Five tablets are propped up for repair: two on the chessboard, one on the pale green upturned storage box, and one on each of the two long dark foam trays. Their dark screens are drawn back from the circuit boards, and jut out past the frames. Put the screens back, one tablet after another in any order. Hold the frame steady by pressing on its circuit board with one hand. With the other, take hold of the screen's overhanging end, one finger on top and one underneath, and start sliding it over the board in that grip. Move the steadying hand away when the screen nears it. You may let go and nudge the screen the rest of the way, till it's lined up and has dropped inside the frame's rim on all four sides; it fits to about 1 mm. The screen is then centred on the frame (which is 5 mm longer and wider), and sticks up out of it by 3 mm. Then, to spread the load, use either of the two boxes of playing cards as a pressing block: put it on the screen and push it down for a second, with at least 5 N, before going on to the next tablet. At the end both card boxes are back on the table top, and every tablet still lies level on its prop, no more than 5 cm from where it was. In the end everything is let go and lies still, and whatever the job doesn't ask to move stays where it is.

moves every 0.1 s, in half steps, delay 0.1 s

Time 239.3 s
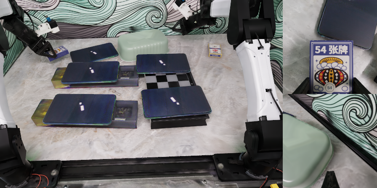C544 R536607466432553551562504578000 L401617432541588525564491424061

R492522518507498505500 L491510523511494504490
R491516514507498505500 L491496523513498505490
R490512512507498505500 L491490523513498503490
R490514508505498505500 L492490518511500504490
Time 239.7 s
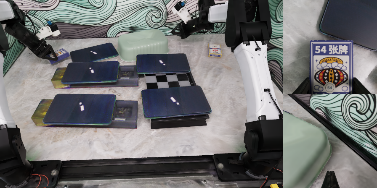C544 R536611468432552552563503578000 L401620433540588526566492426061

R489524506503496505500 L493490516509500504490
R490532502 L493490516509500504490
R490536500 L495490513509500504490
R490532500 L496492511507500503490
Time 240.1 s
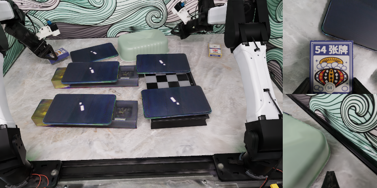C544 R535612469431550553562502578000 L400620434540587528567493426061

R492526500 L497494507
R491524498
R491522498
R491520496
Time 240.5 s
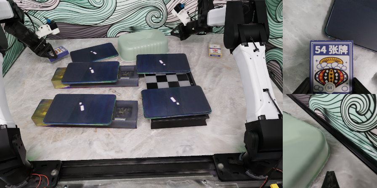C544 R535613469431549553562502578000 L400619435539587530567496426061

R491522496
R491520496
R493520495
R495514497
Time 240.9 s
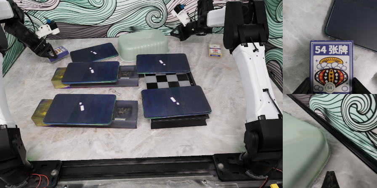C544 R535614469431549553562502579000 L400619435539587530567496426061

R498506498
hold
R500494502
R500496500
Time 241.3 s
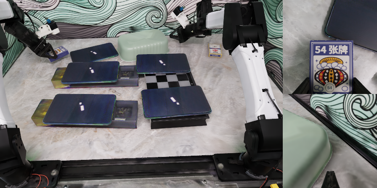C544 R534616469430549552561504579000 L400619435539587530567496426061

hold
hold
hold
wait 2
L502504498
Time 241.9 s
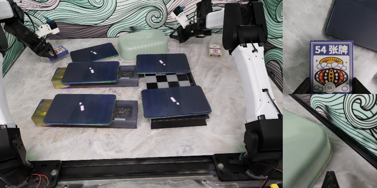C544 R534616469430549552561504579000 L400618435539587530567496426061

R500494502 L502504498
R500494502 L502504498
R500494502 L500518498
R500496502 L497530497
R500494502 L497540497
R500496502 L497550497
R500496502 L501548496
R500494502 L502542498
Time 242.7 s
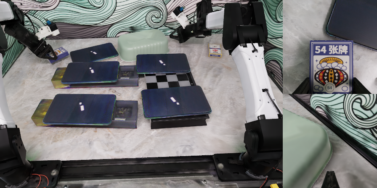C544 R534616469430549552561504579000 L399620435539587531567497426061

R500496502 L502536498
R500496502 L501532496
R500496502 L503532495498500498520
R500496502 L503532493496500499520
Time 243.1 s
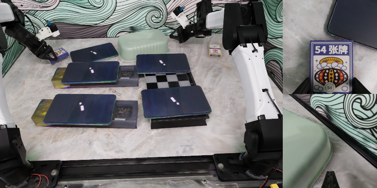C544 R534616469430549552561504579000 L399621436538587532567498426063

R500496500 L504532491496500499515
L504536483491500498500
L506534480489500498500
L503524485491500498500
